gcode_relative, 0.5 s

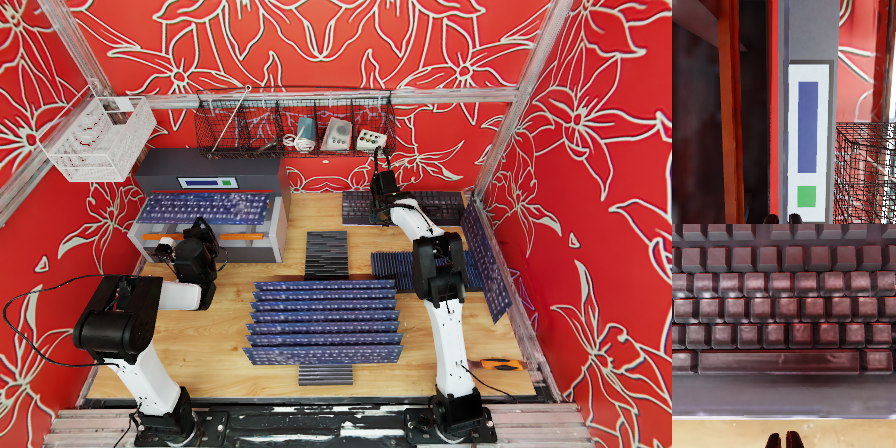R 591 -208 65, 57 -1 -82, -4 -100 -1, 4. L 476 329 181, 95 30 1, 0 -1 100, 2. Camera -125 -60 873, 64 1 -76, -1 -100 -2

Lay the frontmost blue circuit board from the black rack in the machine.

T1 G91 G1 X24.5 Y2.9 Z-17.7 A-0.8 B-0.4 C0.1 S0.0
T2 G91 G1 X-4.5 Y2.1 Z-22.7 A-0.1 B3.1 C0.8 S0.0
